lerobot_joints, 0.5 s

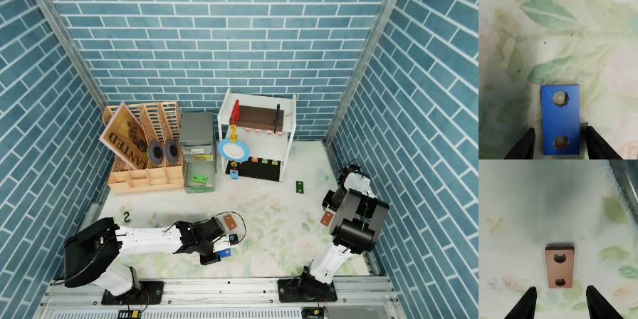R joints -29 103 71 -58 0 9, 277 -458 52, -1 0 -100, -62 -79 1, 51. L joints -62 91 43 -23 6 15, 130 16 15, 6 -35 -93, -98 -19 1, 51. Camera -128 -60 894, 64 -1 -77, -1 -100 1
{"right_j1.pos": -29.0, "right_j2.pos": 102.6, "right_j3.pos": 70.7, "right_j4.pos": -58.2, "right_j5.pos": 0.2, "right_j6.pos": 9.3, "right_grip.pos": 55, "left_j1.pos": -62.2, "left_j2.pos": 91.1, "left_j3.pos": 43.4, "left_j4.pos": -22.6, "left_j5.pos": 6.2, "left_j6.pos": 15.4, "left_grip.pos": 55}

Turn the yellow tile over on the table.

{"right_j1.pos": -29.1, "right_j2.pos": 104.6, "right_j3.pos": 66.0, "right_j4.pos": -49.7, "right_j5.pos": -0.1, "right_j6.pos": 9.2, "right_grip.pos": 55, "left_j1.pos": -62.2, "left_j2.pos": 91.1, "left_j3.pos": 43.4, "left_j4.pos": -22.6, "left_j5.pos": 6.2, "left_j6.pos": 15.4, "left_grip.pos": 56}
